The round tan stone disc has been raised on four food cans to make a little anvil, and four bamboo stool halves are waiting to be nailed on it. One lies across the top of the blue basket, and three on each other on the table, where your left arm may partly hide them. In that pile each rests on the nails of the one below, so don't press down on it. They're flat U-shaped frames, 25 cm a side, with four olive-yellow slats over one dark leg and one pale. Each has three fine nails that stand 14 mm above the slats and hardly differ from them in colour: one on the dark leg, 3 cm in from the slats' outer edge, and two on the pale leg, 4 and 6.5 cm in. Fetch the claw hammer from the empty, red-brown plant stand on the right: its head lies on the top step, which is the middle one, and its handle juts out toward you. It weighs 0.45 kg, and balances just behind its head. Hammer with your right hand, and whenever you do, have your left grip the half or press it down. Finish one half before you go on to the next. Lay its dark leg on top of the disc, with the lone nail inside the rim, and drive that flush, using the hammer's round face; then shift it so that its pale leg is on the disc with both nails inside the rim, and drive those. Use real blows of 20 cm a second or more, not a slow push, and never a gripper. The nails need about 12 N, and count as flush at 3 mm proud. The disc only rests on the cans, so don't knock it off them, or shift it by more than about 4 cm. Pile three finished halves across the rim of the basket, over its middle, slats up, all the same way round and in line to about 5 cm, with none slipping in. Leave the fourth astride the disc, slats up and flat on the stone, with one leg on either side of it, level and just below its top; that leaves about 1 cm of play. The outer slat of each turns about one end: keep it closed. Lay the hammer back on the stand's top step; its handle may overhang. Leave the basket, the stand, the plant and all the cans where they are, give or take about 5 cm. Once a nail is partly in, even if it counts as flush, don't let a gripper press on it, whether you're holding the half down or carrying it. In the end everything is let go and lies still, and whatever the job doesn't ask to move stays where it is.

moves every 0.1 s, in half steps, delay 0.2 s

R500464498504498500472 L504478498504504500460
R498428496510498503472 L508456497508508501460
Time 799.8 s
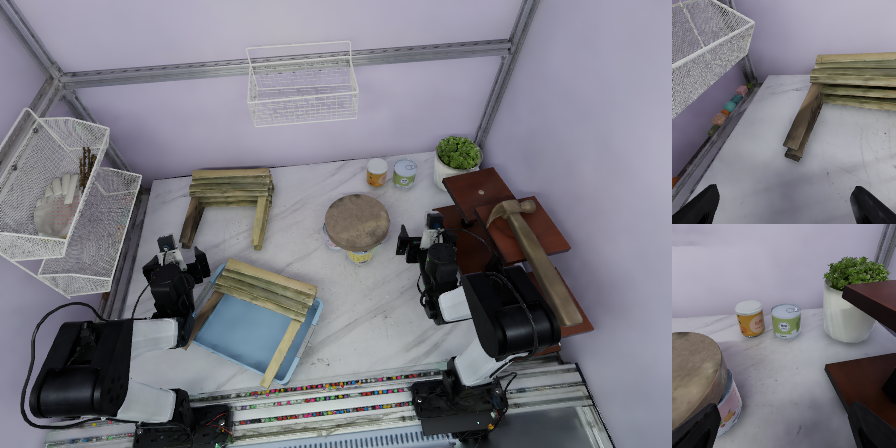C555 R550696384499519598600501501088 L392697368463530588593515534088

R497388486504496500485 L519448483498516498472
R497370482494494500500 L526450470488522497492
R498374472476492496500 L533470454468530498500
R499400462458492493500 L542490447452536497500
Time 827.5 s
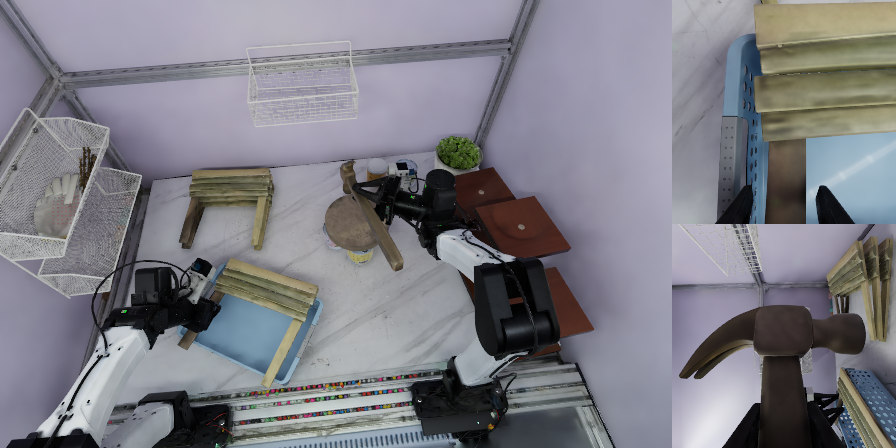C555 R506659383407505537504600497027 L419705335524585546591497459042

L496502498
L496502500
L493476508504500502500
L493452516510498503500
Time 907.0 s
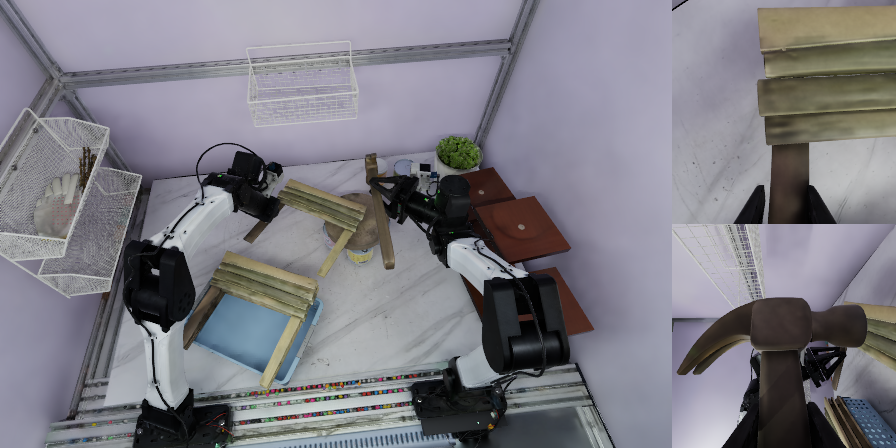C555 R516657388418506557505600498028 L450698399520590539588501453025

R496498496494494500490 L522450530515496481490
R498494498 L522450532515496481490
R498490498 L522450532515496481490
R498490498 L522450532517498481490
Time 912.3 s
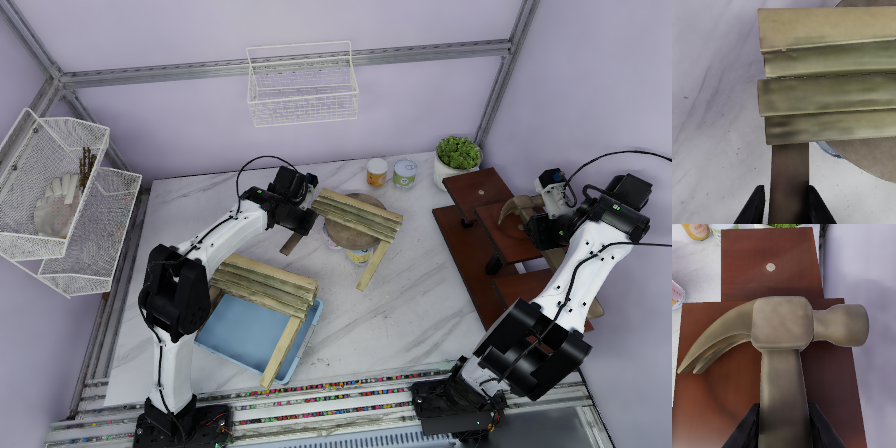C555 R602663360495579561598493516028 L475699391525587542588498452025

R471526484493500520490 L505500512
R473522486493500518490 L503502512
R477514488495500516490 L501502508
R480506493497500514490 L502504506
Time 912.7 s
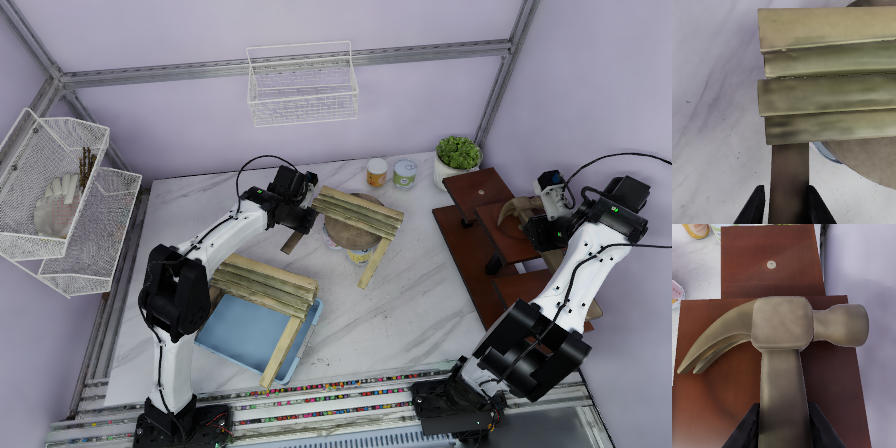C555 R601664359495580560598494517028 L475699392525586543588498452025

R484504495499500510490 L502506502
R490502497500500506490 L502506502
R494500500 L500506502
L500506502
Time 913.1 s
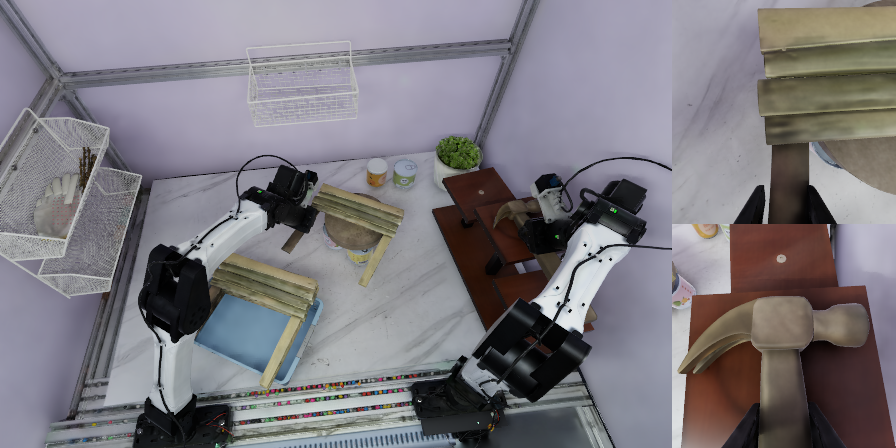C555 R599666358490580559599500516028 L476698393526586545588498453025

L502506502
L502506500
L502506502
L500506502
L500504502
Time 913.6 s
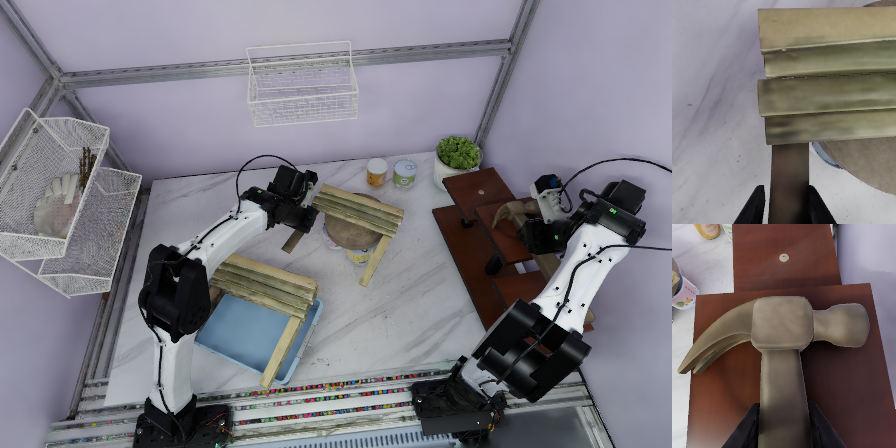C555 R599666358489580559599501516028 L476698393526586544588498453025

hold
hold
hold
hold
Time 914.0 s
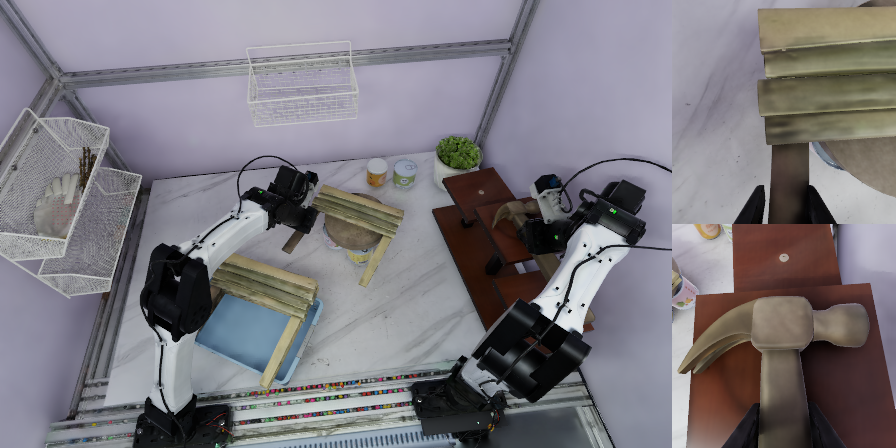C555 R599666358489580559599501516028 L476699393526586544588498453025

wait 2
R502500500500500500533 L500506498
R502500500500500500533 L498512500
R502500500500500500527 L498520500
R504514494492502499500 L498526500
R505504488488502501500 L498534498
R503486484488502501500 L496542494
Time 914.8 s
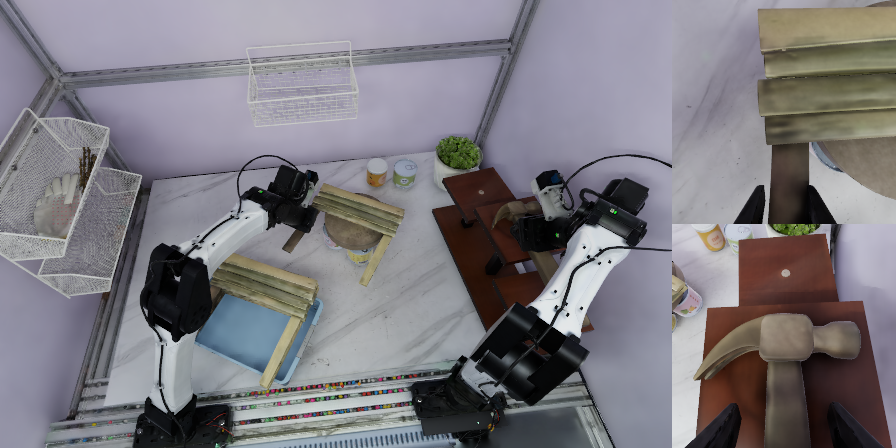C555 R598663359489577563598499518059 L476699394526585545588498453025

R490454477488502501500 L495544492
R474436470488502503500 L495542492
R444444466486502505500 L496532494
R420462466481504509500 L496524496
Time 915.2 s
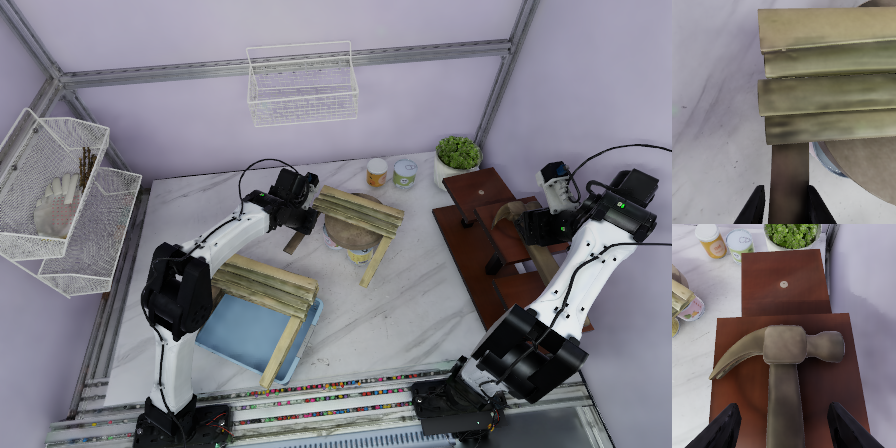C555 R598654359491576565598496517059 L476702394526585545588498453025

R418488468479504511500 L496520496
R438496468481508509500 L496520494
R474506474484512505500 L494520494
R493516481484510505500 L495520492
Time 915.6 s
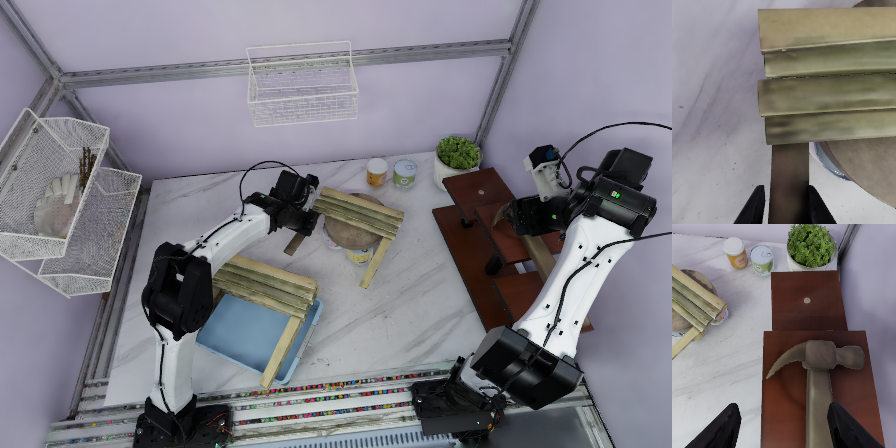C555 R586644358488576564598497521059 L476703394526585545588498453025

R503520486484510503500 L495518492
R507520488486508501500 L496512496
R507520490488506501500 L494510496
R507520490488504501500 L494508494
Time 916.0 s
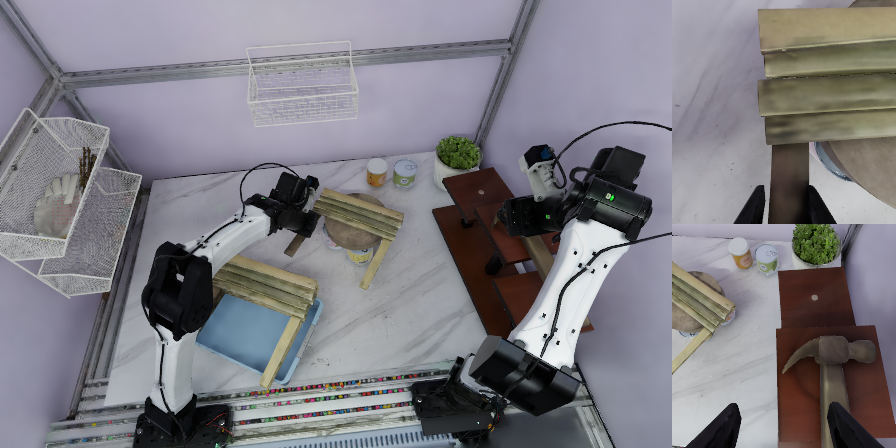C555 R584643356489577563598499518059 L476704394527585545588497453025

R505518492490504501500 L494508494
R504514496492502501500 L494508494
R502510498 L494506494
R500506500 L494506494
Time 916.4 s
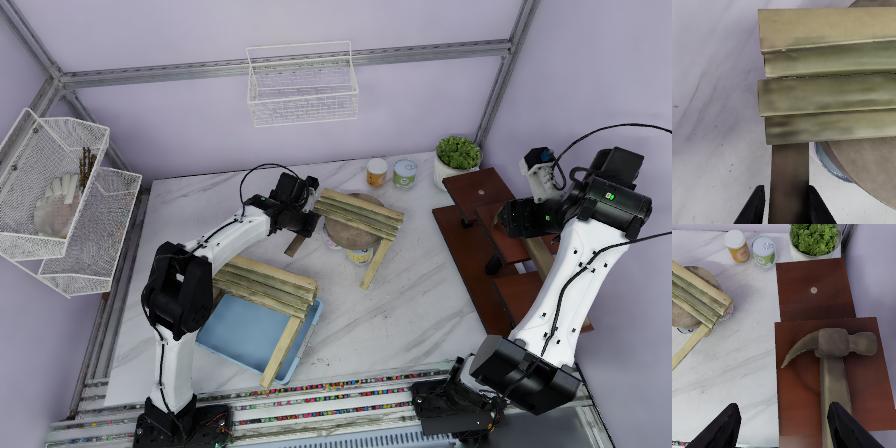C555 R584644355490579561599500517059 L476704394527585545588497453025

L496506494
L496506494
L496506494
L496506494
L496506494
L496506494
L496506494
L496506494
L496506494
L498504496
L498504496
hold
hold
L498502498
L498502498
L498502498
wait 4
L498502498498500502521
L498502498498502502521
L500502500500500502518
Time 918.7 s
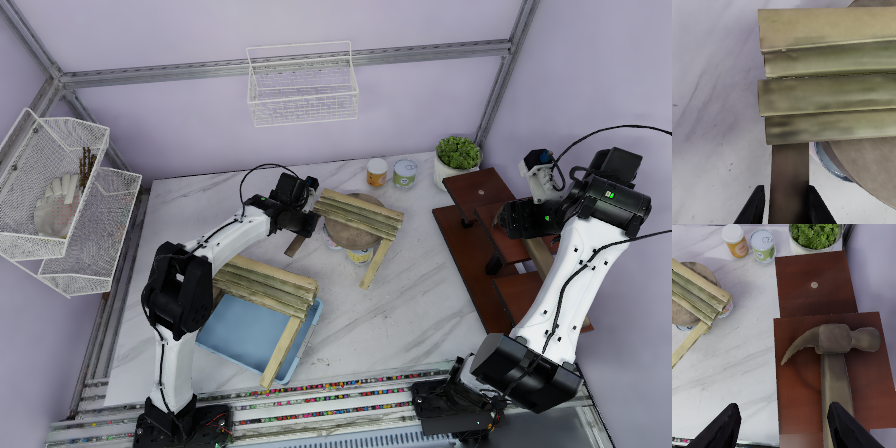C555 R584645355490580559599501516059 L476705394527585545588497453026

L507490513506496494500
L511486519509496493500
L511486519509494491500
L511486519507496492500
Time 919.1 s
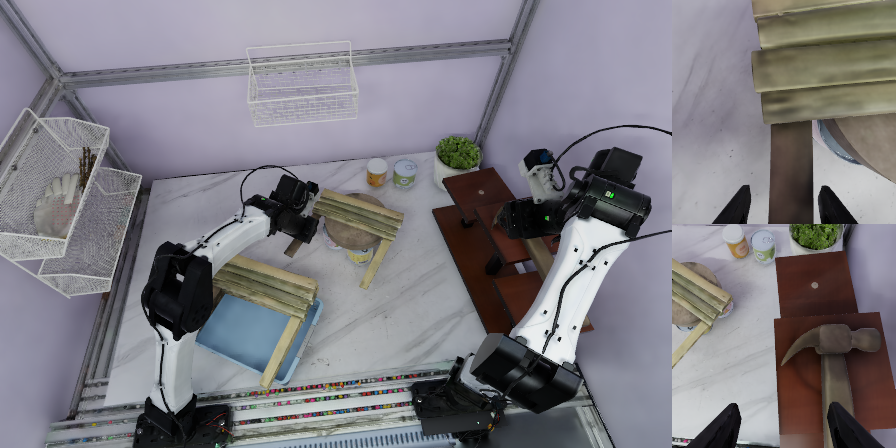C555 R584645355489580559599501516059 L474707391524588540587499451045

L509488515505496492500
L509466515507498492500
L511442517511498491500
L504410502508500495500
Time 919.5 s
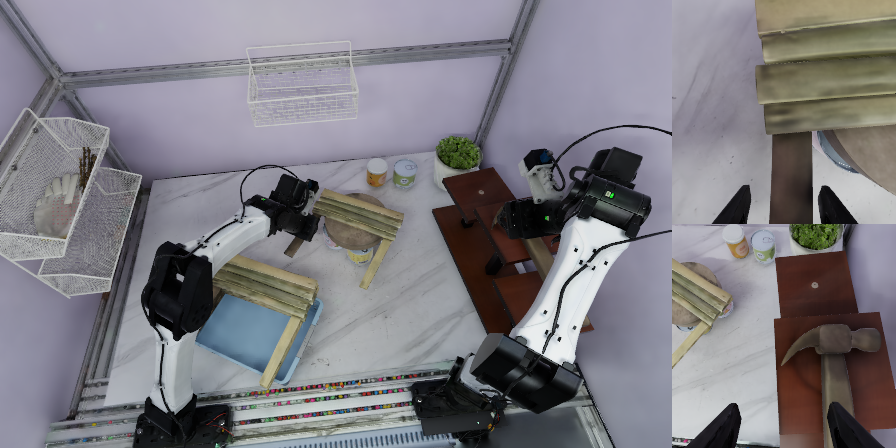C555 R584645355489580559599501516059 L475706392525587543588498452045

L495382486504500496500
L479370454500500500500
L467362430498500500500
L465380429
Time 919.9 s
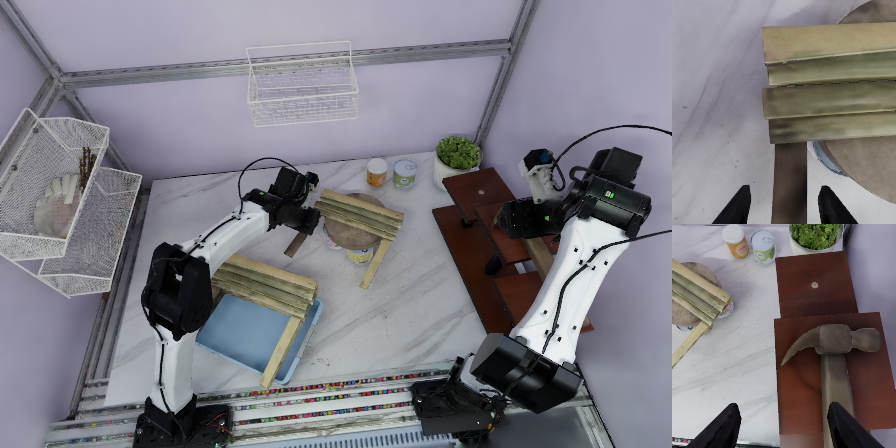C555 R584645355489580559599501516059 L476699393526586545588498453045

L470404440
L479444458
L486474471494502504500
L489482479
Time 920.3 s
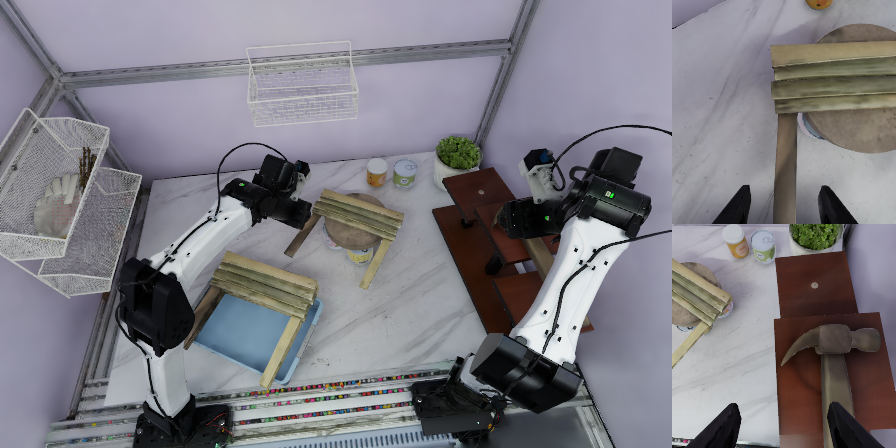C555 R584645355489580559599501516059 L472682386527585546588497453045

L493476485
L497474490
L499472492
L498476494
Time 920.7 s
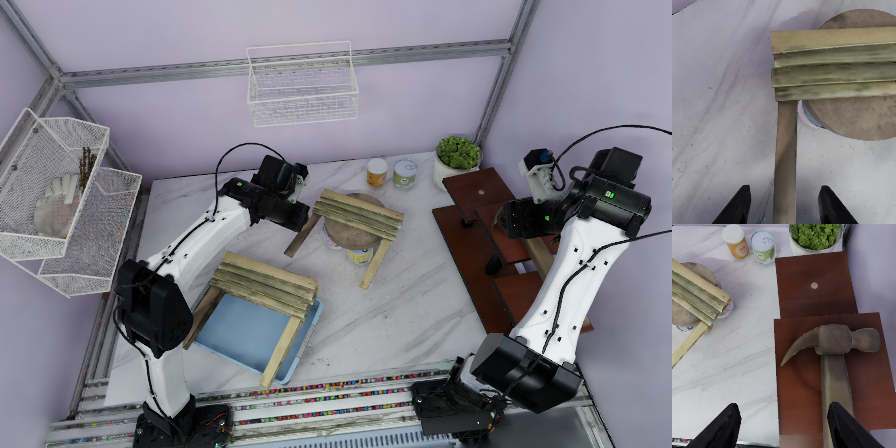C555 R584645355489580559599501516059 L471683384525587543588497453045

L498480494
L498484496
L500484496
L500488500
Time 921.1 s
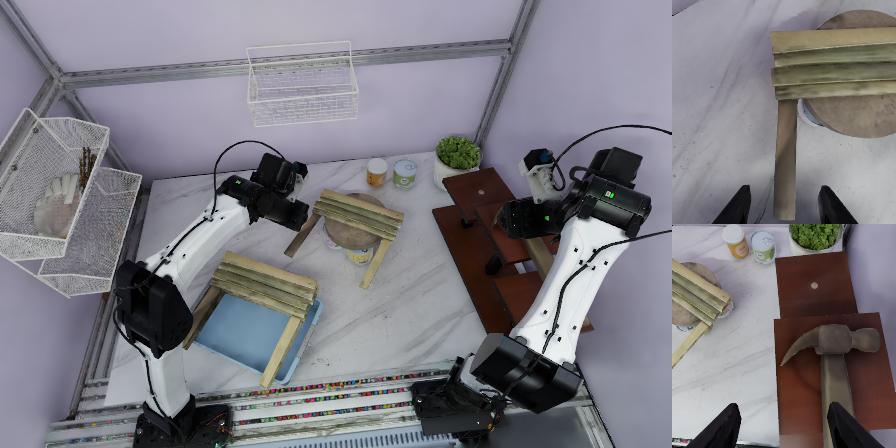C555 R584645355489580559599501516059 L471682384525587542588497453045

L500492500
hold
hold
hold
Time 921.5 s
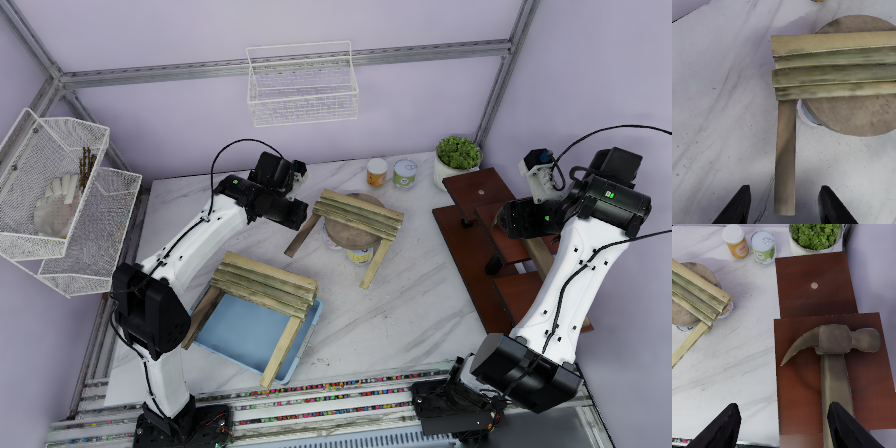C555 R584645355489580559599501516059 L470680383526586543588497453045

hold
hold
hold
hold
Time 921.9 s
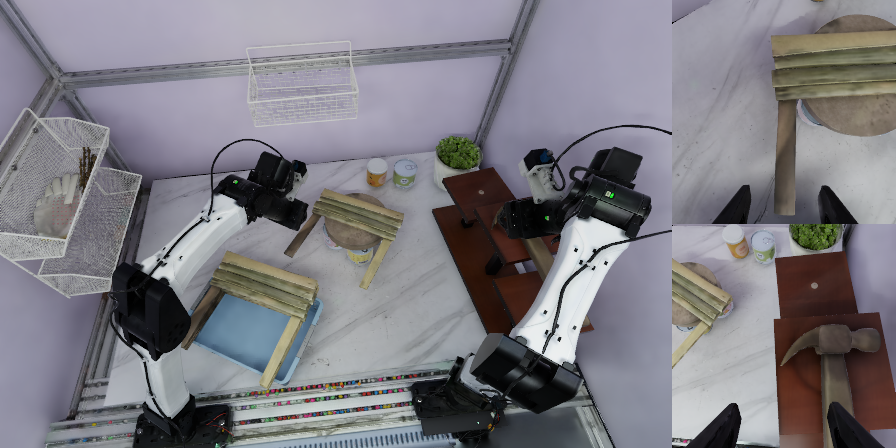C555 R584645355489580559599501516059 L470680383526586543588498453045

hold
hold
hold
hold
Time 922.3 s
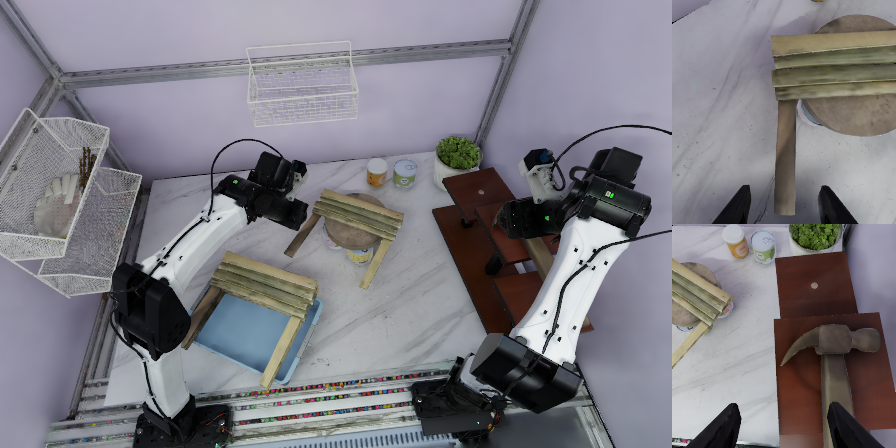C555 R584645355489580559599501516059 L470680383526586543588498453045

hold
hold
hold
hold
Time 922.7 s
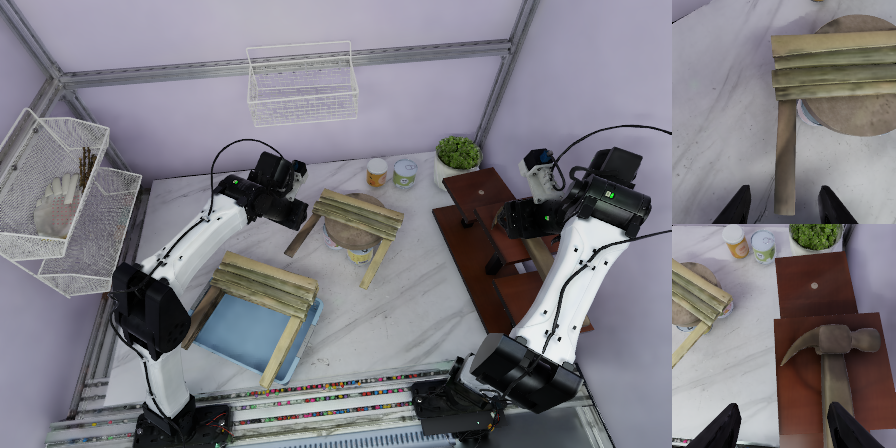C555 R584645355489580559599501516059 L470680383526586543588498453045

done
